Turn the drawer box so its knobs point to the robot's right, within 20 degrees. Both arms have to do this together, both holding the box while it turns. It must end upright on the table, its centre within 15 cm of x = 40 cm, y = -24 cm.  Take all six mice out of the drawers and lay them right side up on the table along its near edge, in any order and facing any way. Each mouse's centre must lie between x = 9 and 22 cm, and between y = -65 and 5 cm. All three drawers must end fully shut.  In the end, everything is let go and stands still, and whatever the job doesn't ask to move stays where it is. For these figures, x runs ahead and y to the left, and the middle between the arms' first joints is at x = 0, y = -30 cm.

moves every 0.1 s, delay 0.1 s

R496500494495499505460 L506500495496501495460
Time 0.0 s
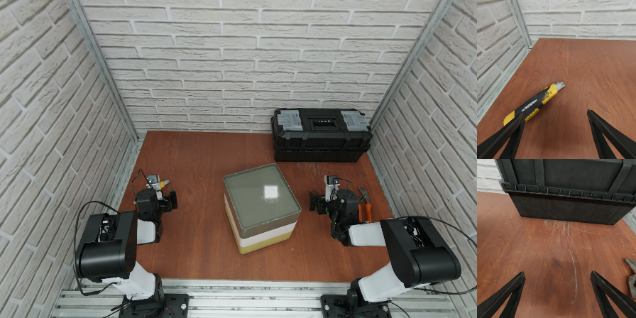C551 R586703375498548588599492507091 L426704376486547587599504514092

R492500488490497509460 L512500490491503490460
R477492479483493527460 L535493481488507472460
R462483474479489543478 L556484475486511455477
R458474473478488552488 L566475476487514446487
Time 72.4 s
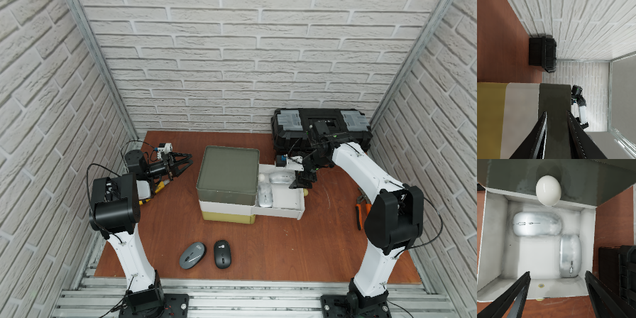C551 R549680376456589515500484599076 L459674393591500541499400503030

R509515509498507494500
R508514508498507495500
R506509506499505496500
R504504503500503498500
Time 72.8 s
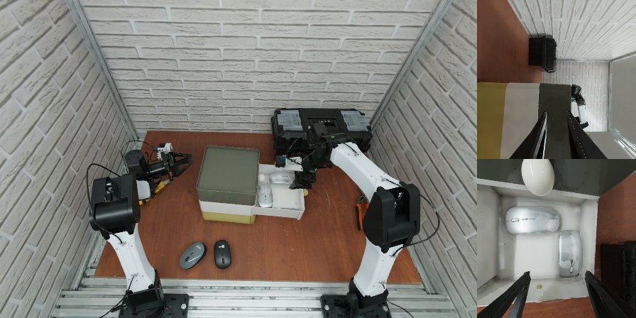C551 R551684378461591515505485599076 L459674393591500541499400503030

R502501501
hold
hold
hold
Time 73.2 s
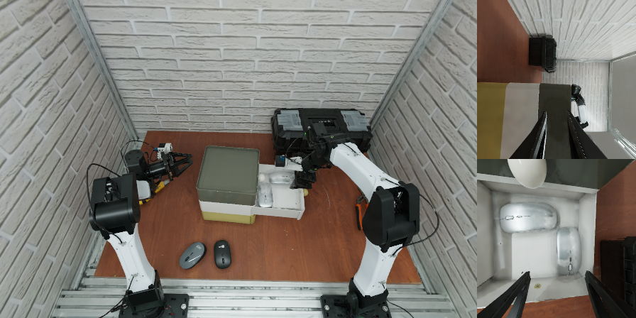C551 R552684378462591516506485599076 L459674393591500541499400503030

R493502504502499504500
R486503509504499508500
R483511513504499508500
R481516515503500508500
R482521515502500505500
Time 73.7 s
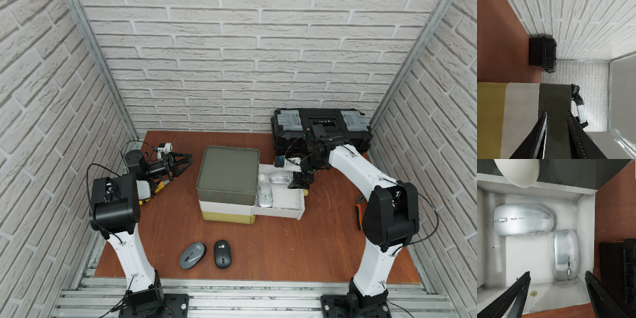C551 R550688381459589519508483598076 L459674393591500541499400503030

R482523513501499503500
R483518508501498503500
R485513504501498502500
R490507501501498502500
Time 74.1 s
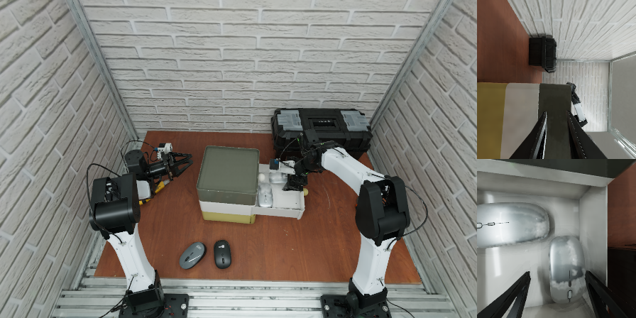C551 R547696383459589517507485599076 L459674393591500541499400503030

R493503499500498502500
R494502498
R493501496501499502500
R493501490
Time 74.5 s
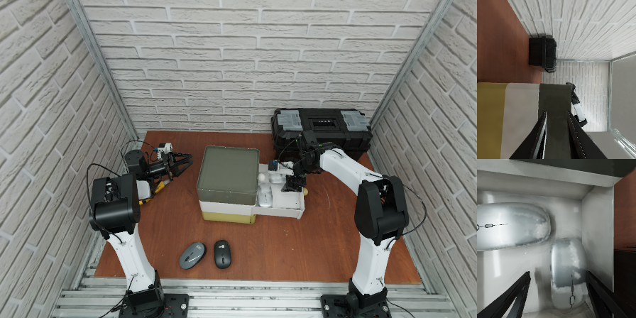C551 R546696383458589518507484598076 L459674393591500541499400503030

R492500482501500502500
R493499474
R493498467
R495499468496499500500
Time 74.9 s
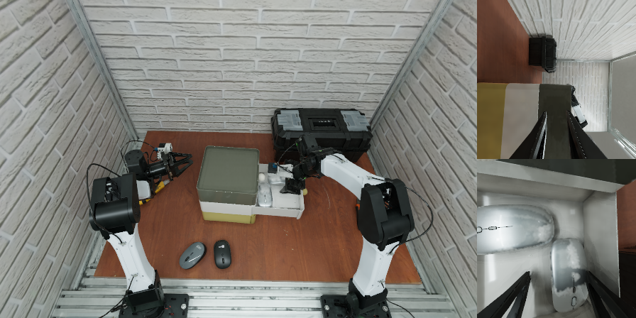C551 R544696379456587522508480598076 L459674393591500541499400503030

R497500472496499499500
R498501477495498499500
R499502478494498498500
R505497477492497497500
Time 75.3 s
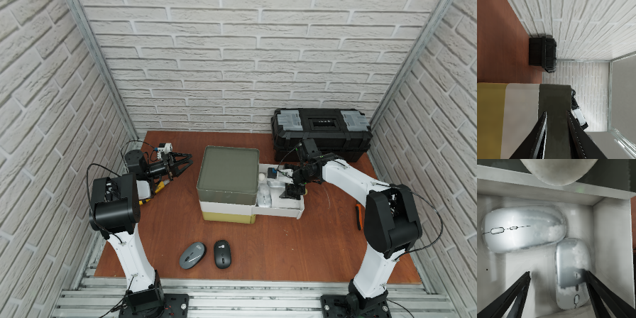C551 R544696376456587522508480598076 L459674393591500541499400503030

R511491475491497496500
R531475474481502486500
R550460478471507477500
R534465505482507483500
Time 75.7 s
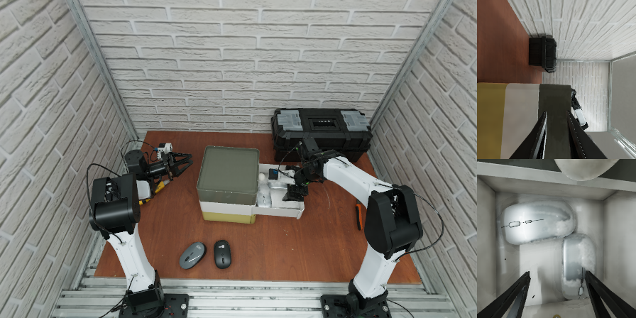C551 R548689373464593511508491599076 L459674393591500541499400503030

R515485524494506492500
R504506508495502496500
R500507501496500498500
R499499498
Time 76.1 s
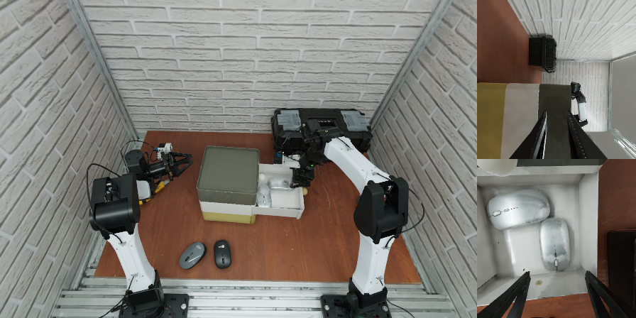C551 R553688380471595508513496599076 L459674393591500541499400503030

R499492499
R498492500
R498492500
R498493500
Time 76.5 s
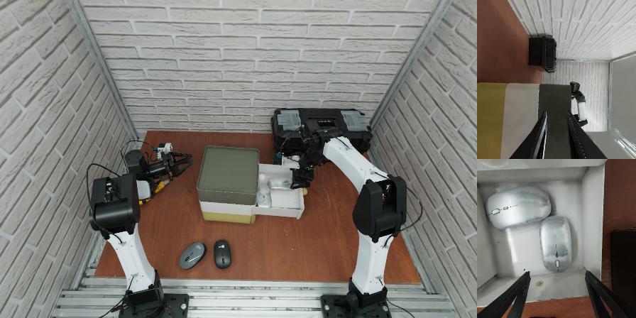C551 R553687380471595508513495599076 L459674393591500541499400503030

R499496499
R499498498
R499499499
hold
